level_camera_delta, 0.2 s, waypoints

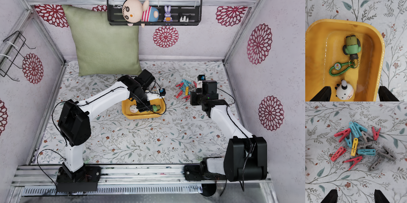R 242 753 482, -5 73 68, 100 1 7, 46. L -19 761 436, 28 94 18, 22 12 -97, 63. Camera 890, 1 86 51, 100 -1 0

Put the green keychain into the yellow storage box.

R500500501500501499501 L507485501506501493501
